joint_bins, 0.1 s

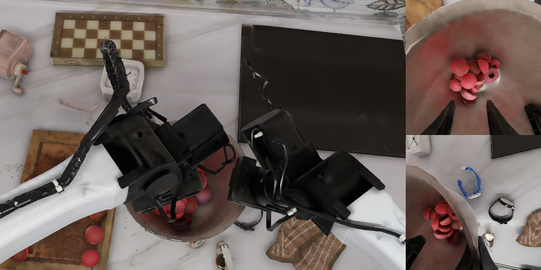R joints 33 72 59 -54 -3 47, 232 -138 159, 30 26 -92, -18 -93 -32, 8. L joints -57 105 95 -67 -4 -75, 231 -21 165, 19 -14 -97, 30 -93 19, 45. Camera -4 -7 863, 42 -9 -90, -4 -100 8

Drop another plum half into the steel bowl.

128 128 128 128 128 128 0 129 119 128 116 130 128 116
